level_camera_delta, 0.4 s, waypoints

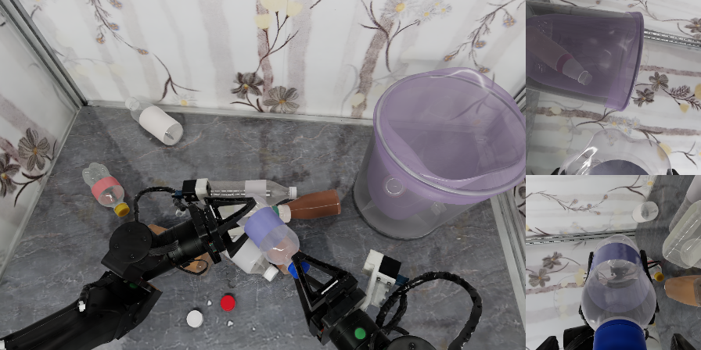R 52 496 117, -59 16 79, 7 99 -15, 68. L -25 525 219, 90 -4 43, -12 -98 15, 56. Camera 751, -1 87 49, 100 1 0

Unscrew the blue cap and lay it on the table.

R500502500500500500458 L500499500500500500460
